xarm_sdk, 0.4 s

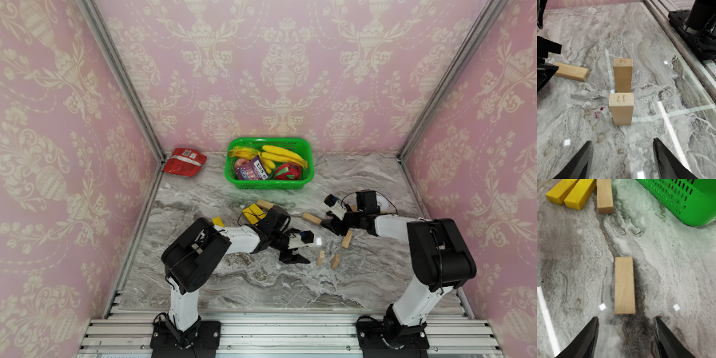R 372 -158 50, 39 65 -65, 85 -53 -1, 52. L 233 -72 65, -14 -84 -52, -99 17 -1, 54. Camera -109 58 897, 62 0 -78, 0 -100 0
right.set_servo_cartesian([372.5, -158.2, 49.6, -179.3, -49.2, 57.7])
right.set_gripper_position(466)
left.set_servo_cartesian([233.0, -71.8, 65.0, -178.7, -58.9, -101.0])
left.set_gripper_position(482)

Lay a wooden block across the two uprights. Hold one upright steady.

right.set_servo_cartesian([375.0, -151.9, 52.4, -179.6, -50.4, 58.9])
right.set_gripper_position(478)
left.set_servo_cartesian([234.0, -80.8, 63.0, -179.3, -60.3, -101.5])
